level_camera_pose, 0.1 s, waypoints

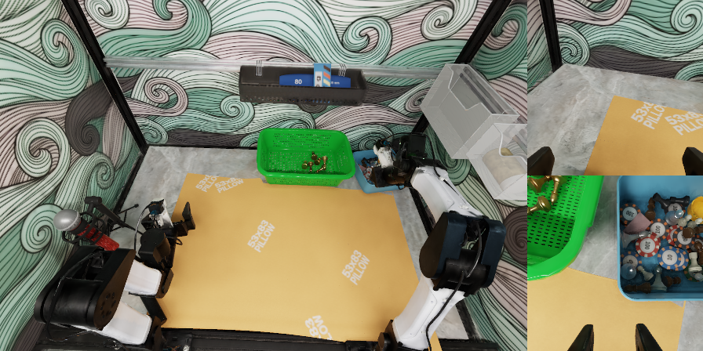R 394 674 543, -6 83 56, 98 -4 17, 32. L -283 694 427, -10 12 99, 99 -8 11, 94. Camera 814, 1 78 63, 100 -1 0
R598669386494583556598496517032 L429674357490512599599492511094

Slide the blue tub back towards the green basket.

R599667386494582557599495517032 L429674357490511599599492511094
